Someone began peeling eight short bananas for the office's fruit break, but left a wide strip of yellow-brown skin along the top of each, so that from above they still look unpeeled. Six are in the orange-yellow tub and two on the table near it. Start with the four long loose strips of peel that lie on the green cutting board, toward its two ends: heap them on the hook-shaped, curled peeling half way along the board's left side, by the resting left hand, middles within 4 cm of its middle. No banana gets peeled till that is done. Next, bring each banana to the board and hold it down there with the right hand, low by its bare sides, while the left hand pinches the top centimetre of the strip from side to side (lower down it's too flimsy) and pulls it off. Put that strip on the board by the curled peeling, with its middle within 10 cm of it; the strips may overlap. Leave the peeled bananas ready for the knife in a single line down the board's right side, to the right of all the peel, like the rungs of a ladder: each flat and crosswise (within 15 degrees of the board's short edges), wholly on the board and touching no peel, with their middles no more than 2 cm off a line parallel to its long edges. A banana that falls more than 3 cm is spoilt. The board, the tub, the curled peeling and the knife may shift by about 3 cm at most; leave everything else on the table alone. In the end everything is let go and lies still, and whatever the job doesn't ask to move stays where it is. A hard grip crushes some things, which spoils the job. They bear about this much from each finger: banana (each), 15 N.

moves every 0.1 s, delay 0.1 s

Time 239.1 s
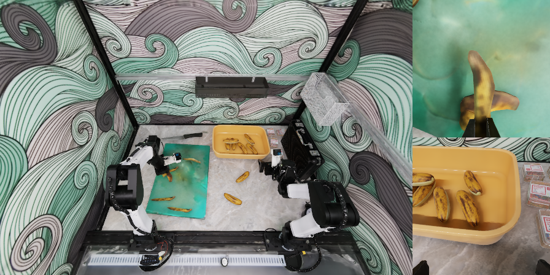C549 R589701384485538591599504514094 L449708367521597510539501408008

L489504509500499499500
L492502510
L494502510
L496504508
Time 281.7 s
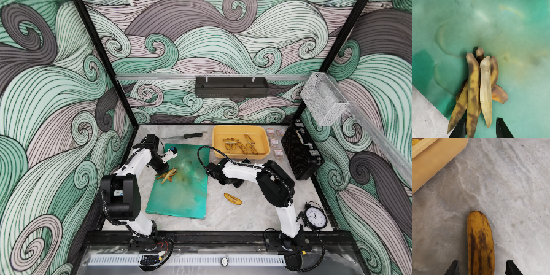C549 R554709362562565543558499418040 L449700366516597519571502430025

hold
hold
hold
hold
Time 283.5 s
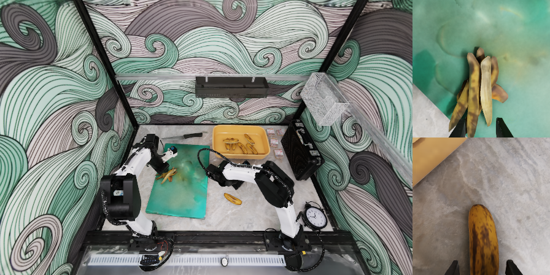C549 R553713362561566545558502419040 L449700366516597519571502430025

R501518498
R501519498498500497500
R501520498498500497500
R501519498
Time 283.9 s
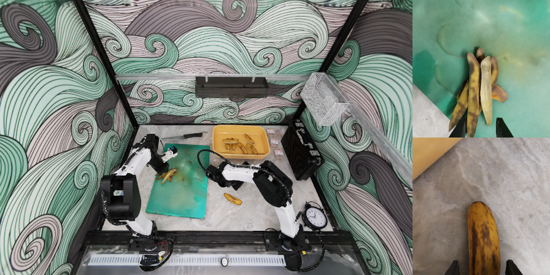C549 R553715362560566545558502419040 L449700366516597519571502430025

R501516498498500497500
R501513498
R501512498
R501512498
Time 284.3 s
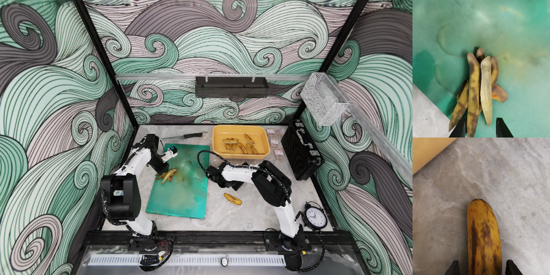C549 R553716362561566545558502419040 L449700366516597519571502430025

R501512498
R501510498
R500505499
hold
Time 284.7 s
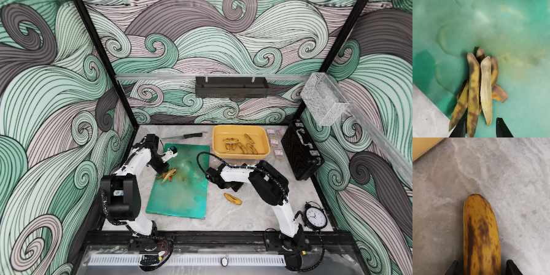C549 R553719361562565544558499419040 L449700366516597519571502430025

hold
hold
R500499500501500500495
R500500500500500500495
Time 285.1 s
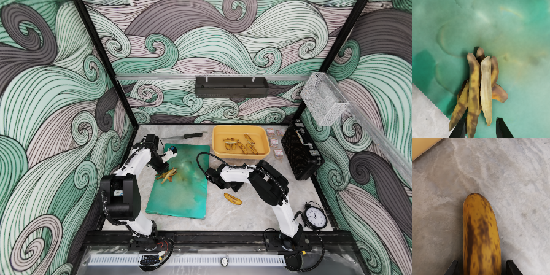C549 R553719362562565544558499419038 L449700366516597519571502430025

R500500500500500500495
R500500500500500500495
R500500500500500500495
R500500500500500500495
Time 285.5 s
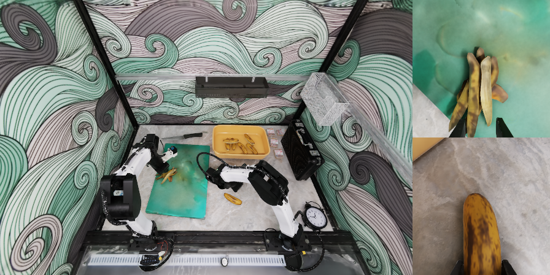C549 R553719362562565544558499419031 L449700366516597519571502430025

R500500500500500500495
R500500500500500500495
R500500500500500500495
R500500500500500500495
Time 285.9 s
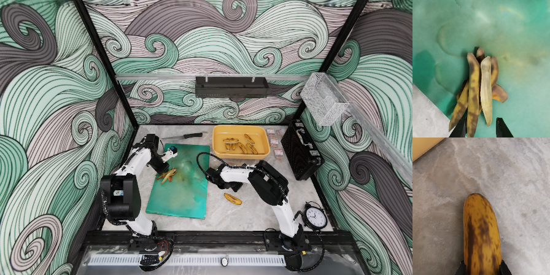C549 R553719362562565544558499419025 L449700366516597519571502430025

hold
hold
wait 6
R500490500 L501500499500501499505
R500480500 L502499497500501498505
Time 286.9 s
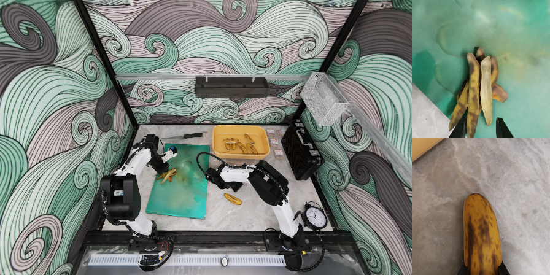C549 R553719362562565544558499419023 L449699366516597519571502430026

R500466500 L504498495501503497500
R499453501 L505497494502504496500
R496442500 L505496492503504495500
R494437498 L506496489503505494500
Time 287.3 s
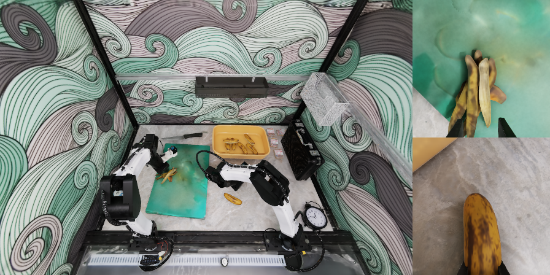C549 R552712362563564544558498419023 L450698365520596520569501428029

R496451496 L505499490502504495500
R495465494499492500500 L506500490502504495500
R495475492499485499500 L506500490502505495500
R489478493499478500500 L507500489503505494500
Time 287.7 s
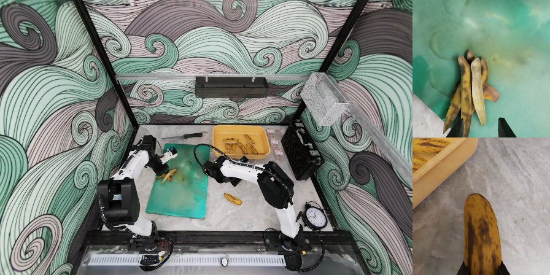C549 R550702361560565546562498422023 L450698363525595520567498426029

R481479496501474501500 L507498490504505493500
R474483499502472502500 L508499490504506493500
R471486500503471502500 L508499490504506493500
R470488501503471502500 L508500490505506493500
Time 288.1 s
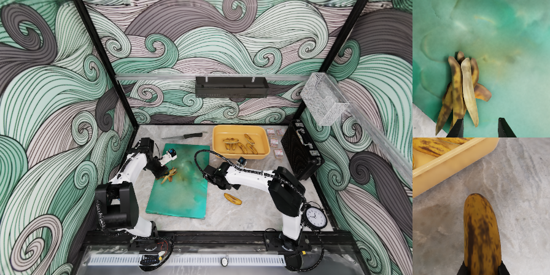C549 R544700357547566559580496440023 L452697360531592522564497423029

R468487502503470503500 L508500489505506493500
R466486503503470503500 L508500489505506493500
R465486502503470504500 L509500490505506493500
R463487501503470505500 L509501489504506493500
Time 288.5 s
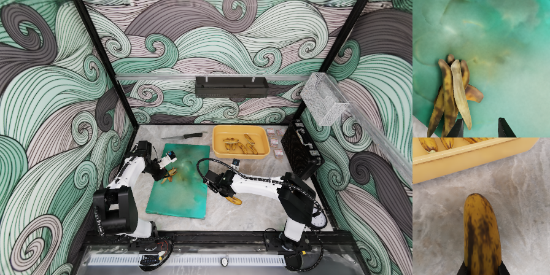C549 R538700355530566569594494465023 L453697357537590524560496420029

R462488499502470505500 L509501489504506492500
R460487499502469506500 L509501488504506492500
R458487498502469507500 L509502488505506492500
R457486498501469508500 L510502488505506492500
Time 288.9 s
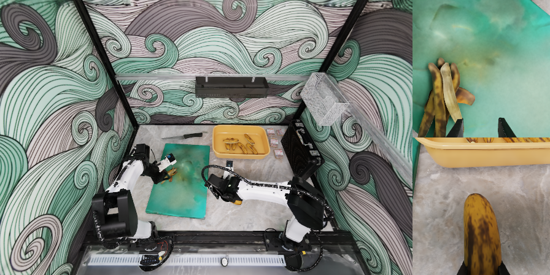C549 R531701354511566574599492492023 L454697354544586525556495418029

R456485497501468508500 L509501489505506493500
R455484496501467509500 L509501490505506493500
R455483495502467509500 L509501489505506492500
R454481495502467509500 L509502489505507492500
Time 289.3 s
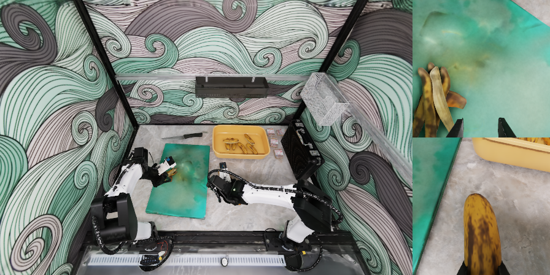C549 R524702351491569572598492520023 L456697351550583526552495415029

R453480495502467510500 L509503489504507492500
R453479494502466510500 L510503489505507492500
R454478494502466511500 L510503489505506492500
R454476493503466511500 L510503488505506492500
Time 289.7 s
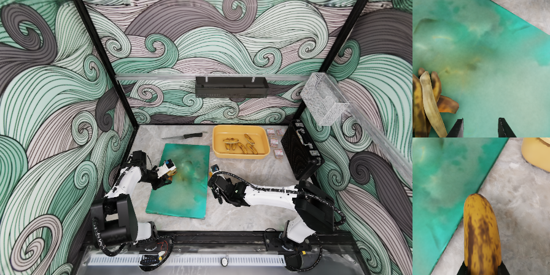C549 R514703348471571564588493547023 L457698349556579526548495412029

R455475494503466512500 L510502489505506492500
R455475493503466511500 L510502490505506492500
R456476493503466511500 L510503490505506491500
R455477492502466511500 L511503490504506491500
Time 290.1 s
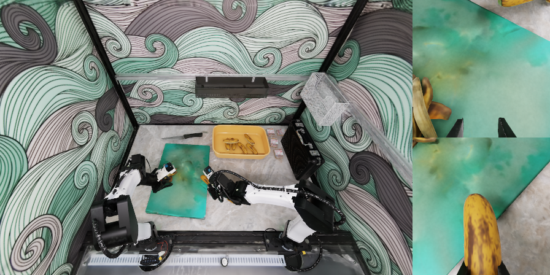C549 R507703346454572552572496570023 L458699347562574527543496410029

R453477493502465511500 L511504490504506491500
R450475493503465512500 L511504490504507491500
R450472493503465512500 L510506490504506491500
R451473492503465513500 L510507490503506491500
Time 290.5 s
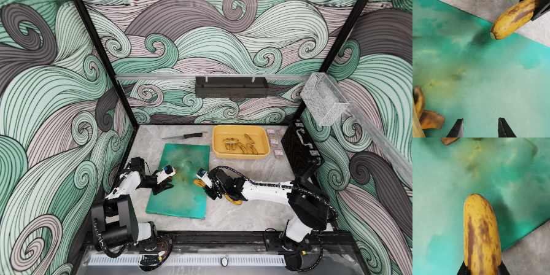C549 R499704343442574535550499586023 L460700345567569527538498408029

R453474491503465512500 L511509489503506491500
R459479490502465511500 L511509490503506491500
R464482489502465510500 L511508490503506491500
R469489489502469510500 L511508491503506491500
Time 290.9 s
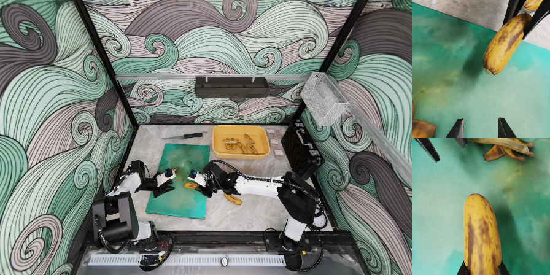C549 R489704341433572516524501597023 L462702343573564525534499406029

R472494489502473510500 L511508491503506491500
R479502491501480510500 L511508490502505491500
R483504494501486510500 L509507491502504492500
R485500499502491512500 L508505492502504492500
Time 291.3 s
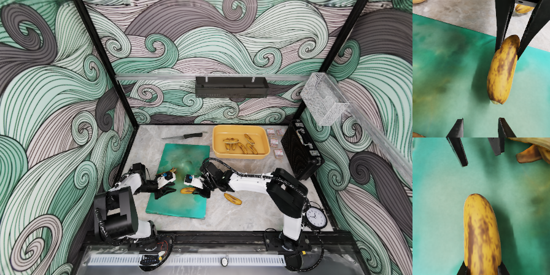C549 R487711338432573503508503600023 L464704342577559524529501404029

R486496501503493512500 L507504493501503493500
R488495501503494512500 L508505492501503493500
R488494501502494512500 L509505491500503493500
R488492501502494511500 L509506490500503493500
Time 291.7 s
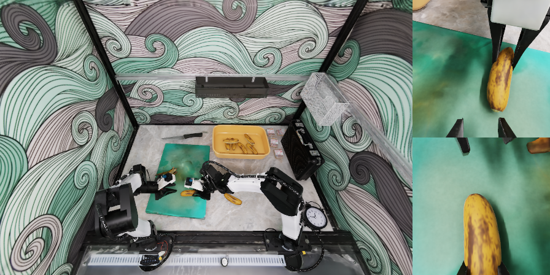C549 R486715338431572502506503600023 L464705341580556523526503404029

R489491501502495510500 L508504491499503494500
R490493500501495509500 L507504491499502494500
R492496499501495509500 L506503492499502494500
R493498499501495508500 L507503491499502494500
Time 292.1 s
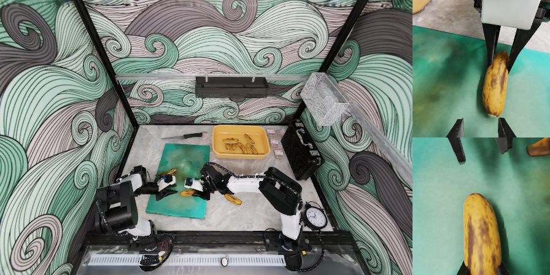C549 R486716339429570503505502600023 L465706341581554522524504403029

R494500498500495508500 L507503491498501495500
R495499498500495506500 L506503491498501495500
R495498498500496506500 L505502492498501495500
R496498498500496505500 L505502492497501496500
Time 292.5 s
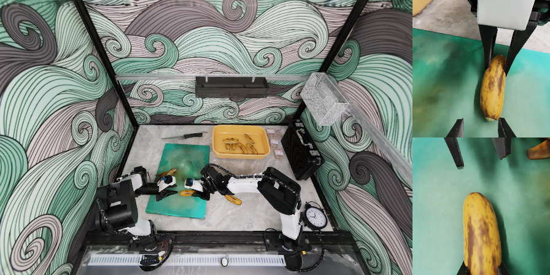C549 R485716339427569503505501600023 L465706341582552522523505403029

R496498498500496505500 L505502493497500496500
R496498498499496505500 L505501493497500496500
R496498498499496505500 L505502493497500496500
R497498498499496504500 L503501495497500498500
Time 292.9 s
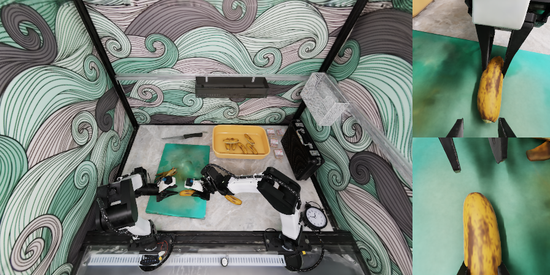C549 R485716339426567502504501600023 L466707340584551521523503403029

R497498498500497503500 L502500497
R498498497
R498498498
R499498499
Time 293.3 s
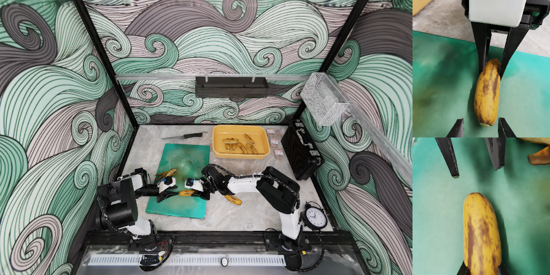C549 R484716339425566501502501600023 L466707339584550521523502403029

R499498499
R499498499
R499498499
R500498500
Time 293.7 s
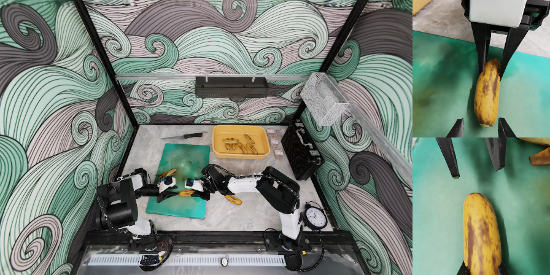C549 R484716339424565500501501600023 L466707339584550520523501403029

R500498500
hold
hold
R500498501
R500498501
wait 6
R500499500 L507502500501503498500
R500500500 L515504500502507495500
L521505500502510493500
L521506502502510492500
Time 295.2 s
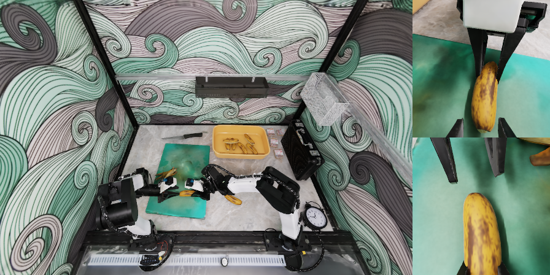C549 R484716338424565500501501600023 L470708338586548515518499402029

L518504505504508493500
L511500508506505495500
L507501509507503496500
L505503509506502497500
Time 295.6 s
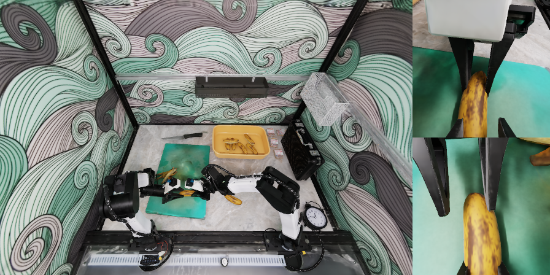C549 R484716338424565500501501600023 L474709337589544510512498401029

L506506508505502497500
L506508506504502498500
L505509505503501498500
L504509503
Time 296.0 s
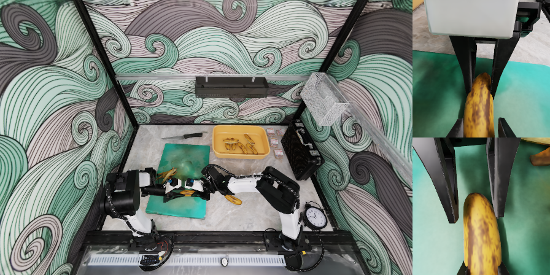C549 R484716338424565500501501600023 L475711339590543510510502401029

L503508502
L503505502
L503503501500500498495
L503502500500500498495
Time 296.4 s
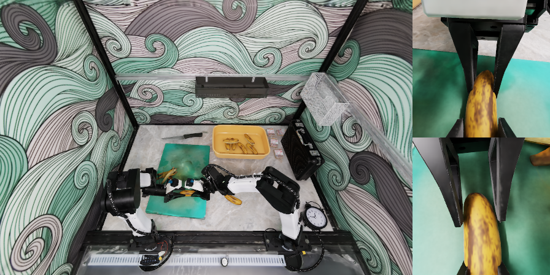C549 R484716338424565500501501600023 L475712339589543511510503401028

L503502500500500498495
L502502500500501498495
L502501501500501498495
L501501501500500499495
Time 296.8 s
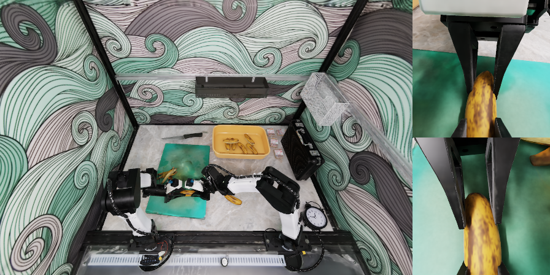C549 R484716338424565500501501600023 L476713339590542510510501401021

L500499502501500500495
L500499502502500500495
L500499501501500500495
L500499500501500500495
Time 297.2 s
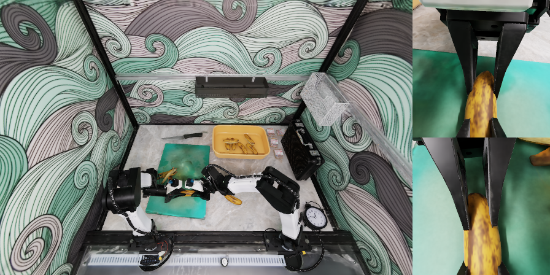C549 R484716338424565500501501600023 L476713339590542510510502401016

L500499500500500500495
L500499500500500500495
L500499500500500500508
hold
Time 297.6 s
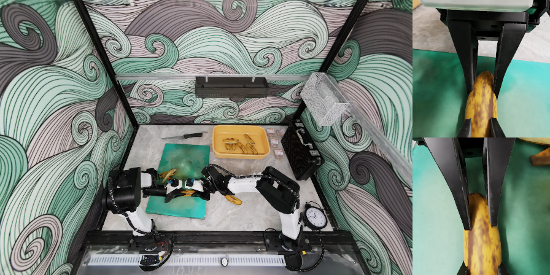C549 R484716338424565500501501600023 L476713339590542510510502401015

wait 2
R500501500 L500496500
R500503500 L499493500
R500502501 L499490500
R500502501 L499488500
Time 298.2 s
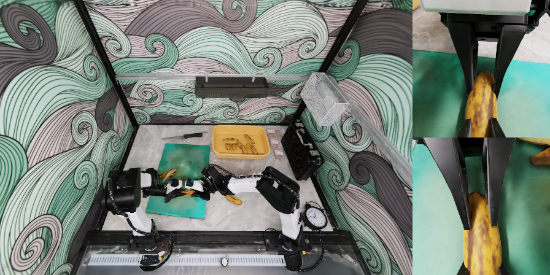C549 R484716338424565500501501600023 L476712339590542510510502401015

R500502500 L496486500
R500502500 L494486499
R500502500 L487487498499496502500
R500502500 L480487497499492503500
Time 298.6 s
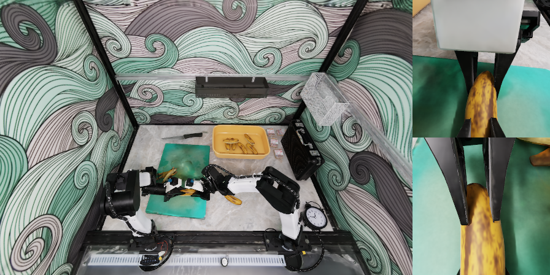C549 R484716338424565500501501600023 L475708339590542511511502401015

R500496500 L475488497499489505500
R500489500 L473491495498488506500
R500482503 L475493505496491506500
R500476504 L475493515494493505500
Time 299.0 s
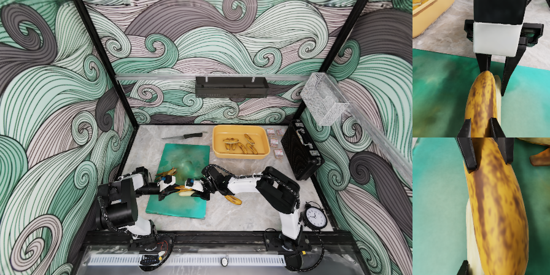C549 R485716338425566500501502600023 L467702341587543524524505403015

R499476505 L483496514495497505500
R497475519501501502500 L481498521495497504500
R497476532502501503500 L480502523494497504500
R497477535502501504500 L479503525494497504500
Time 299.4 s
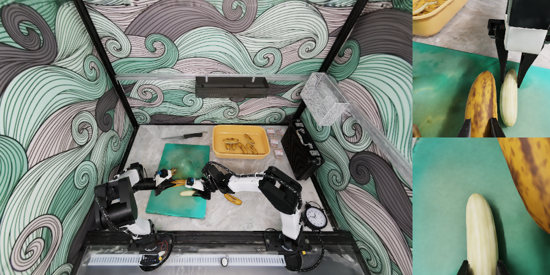C549 R486714342426568501504503600023 L462698348586544526527504404015

R498484538501500503500 L478504527496496504500
R499494536499499501500 L479506525495496504500
R500500538498499500500 L477509527494496504500
R501499541 L476509530494496504500
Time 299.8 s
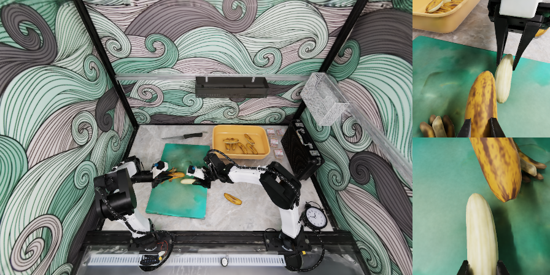C549 R486710356425566505508501600023 L457697358584545529530505405015

R501497541499499501500 L476509530494495504500
R500496541499499502500 L476509529494495504500
R500496540 L476509529494495503500
R501497540498499501500 L475510530494495503500
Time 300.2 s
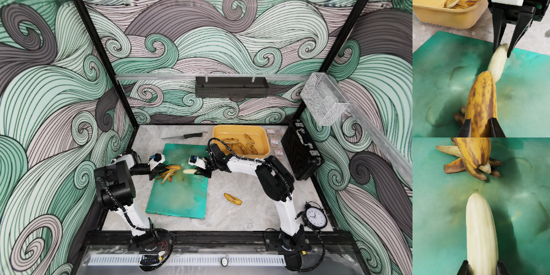C549 R488710371425566508511501599023 L451697369583546532534505406015

R501498540 L476510530494494503500
R502498539498499501500 L476514529494494504500
R502499538 L477517528494494504500
R502501529497499501500 L479518523494495504500
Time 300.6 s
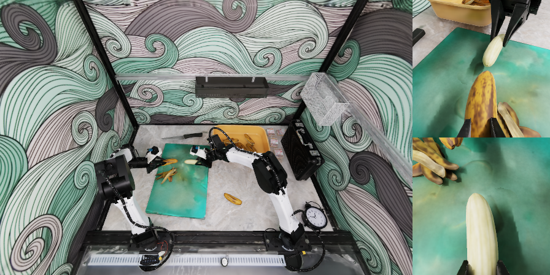C549 R489710386425566510513500599023 L445698379581547535538504407015

R500504518497498501500 L482525517495496504500
R499508508497497501500 L485529513496497503500
R497506503497497501500 L487527509497498503500
R495506500498497502500 L489527507498498504500
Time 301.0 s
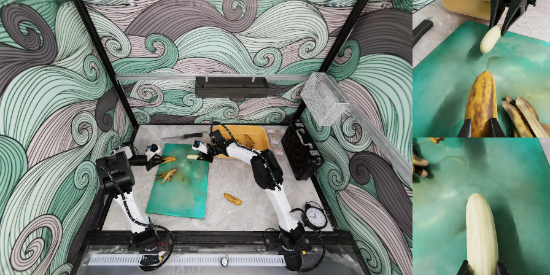C549 R490712392426567510515502599023 L443703382581548535540500408015

R495504499499497502500 L489524505499498504500
R495503500500497503500 L490524504499498504500
R495504500500497503500 L491526502498498504500
R495506500500497503500 L492526500497498503500
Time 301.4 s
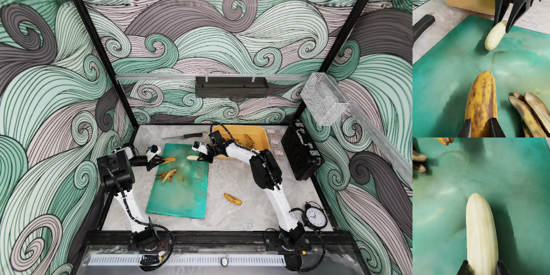C549 R490713392426567509514502599023 L442706384580548536540503408015

R495507499499497502500 L493525499497499503500
R495508499499498502500 L493525498496499503500
R496510499499498502500 L493526498496499503500
R496511499 L493524498497498503500
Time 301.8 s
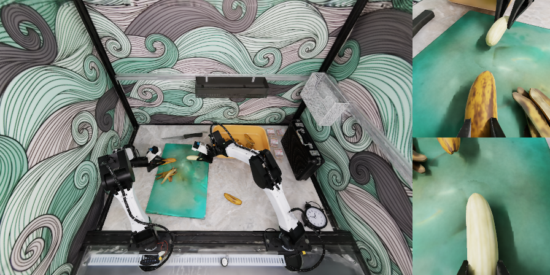C549 R490714392426566509514501599023 L442709384580548536540502408015

R497511498 L493522497497498503500
R498510497 L494519497497499503500
R499510497 L493517498497499503500
R499510497497499500500 L493516498496499503500
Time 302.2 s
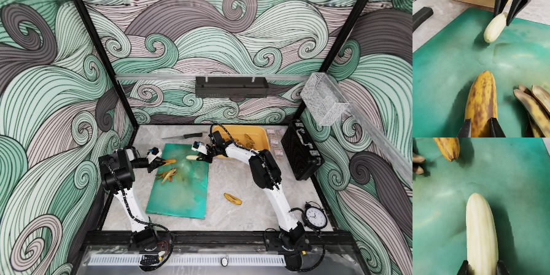C549 R489714393425565510513500599023 L442710384580548536540503408015

R499510496497499500500 L493515498496499503500
R499510496497499500500 L493515498497499503500
R500509497 L494512499497499503500
R501508498 L496507500499499503500
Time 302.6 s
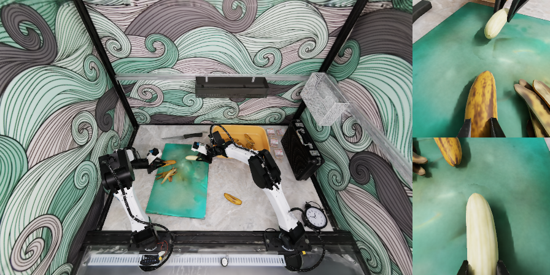C549 R489716392424565508512501599023 L441713383579550536541500409015

R501503498 L498503501
hold
hold
hold
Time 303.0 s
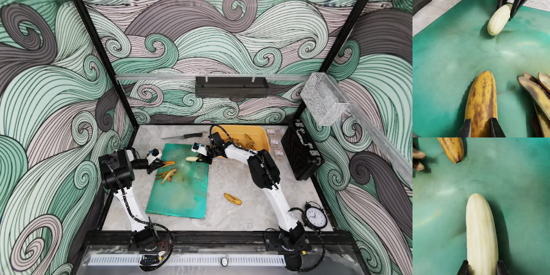C549 R489716392424565508512502599023 L440714384578551536541502409015

hold
L501499498
hold
hold
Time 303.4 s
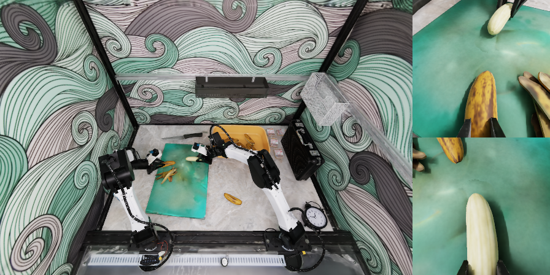C549 R489716392424565508512502599023 L440715384578551536541501409015

L500498500
L500498500
L500498500
L500498500
L500498500
L500498500
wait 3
R500498500500500500510 L500498500500500499515
R500496500500500500510 L500498500500500499516
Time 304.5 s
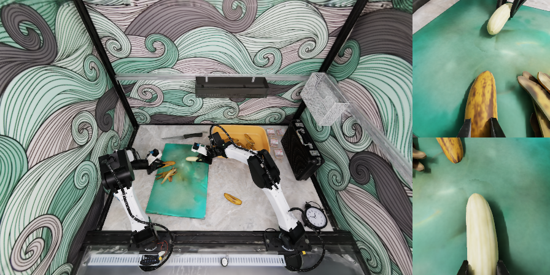C549 R489717391425565507512503599026 L441715383578551536541501409020

R499496501501500500507 L500492500500500500510
R497493504503500502500 L500485500
R497493505503500502500 L500476501
R498493505503500501500 L500468502
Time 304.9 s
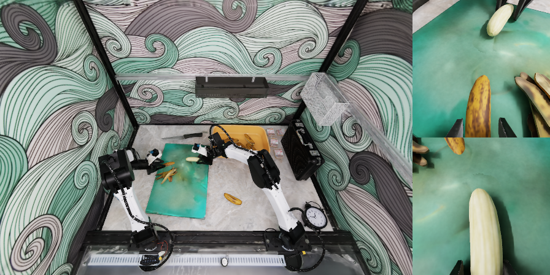C549 R490717390425566505512505599033 L441712383578551535541500409030

R495485505503500501500 L499467504
R492477506503500502500 L499470503
R489468507504500502500 L500480502
R486459509505500503500 L500489501
